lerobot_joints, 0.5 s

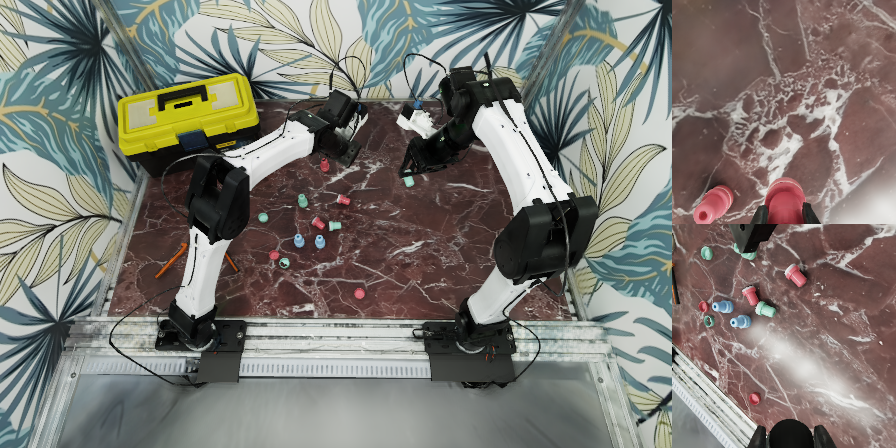R joints 11 95 96 -83 -30 -14, 305 -160 229, 2 51 -86, 46 -77 -45, 24. L joints -37 127 109 -39 -2 -1, 454 -31 103, 43 -29 -85, -59 -81 -2, 16. Camera -159 -24 879, 46 2 -89, 1 -100 -2
{"right_j1.pos": 10.9, "right_j2.pos": 94.8, "right_j3.pos": 95.9, "right_j4.pos": -82.5, "right_j5.pos": -29.7, "right_j6.pos": -13.8, "right_grip.pos": 26, "left_j1.pos": -37.0, "left_j2.pos": 127.1, "left_j3.pos": 109.2, "left_j4.pos": -39.0, "left_j5.pos": -2.2, "left_j6.pos": -0.5, "left_grip.pos": 18}

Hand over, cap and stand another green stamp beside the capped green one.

{"right_j1.pos": 10.9, "right_j2.pos": 94.8, "right_j3.pos": 95.8, "right_j4.pos": -82.2, "right_j5.pos": -29.7, "right_j6.pos": -13.8, "right_grip.pos": 0, "left_j1.pos": -34.1, "left_j2.pos": 134.1, "left_j3.pos": 110.5, "left_j4.pos": -36.8, "left_j5.pos": -1.1, "left_j6.pos": 0.1, "left_grip.pos": 0}
